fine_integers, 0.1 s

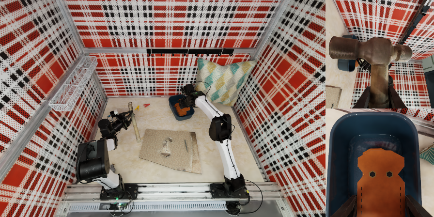R 574 -111 102, 50 12 -86, 28 -96 3, 64. L 391 257 222, 76 -65 2, 4 7 100, 21. Camera -123 75 884, 64 -1 -76, -1 -100 1
57440,-11123,10197,-29512,-4410,-8155,6391,39122,25714,22191,14152,7222,6248,2075

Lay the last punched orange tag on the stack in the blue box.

58378,-10068,12462,-28805,-4455,-9186,5898,39115,25711,22173,14163,7231,6228,0
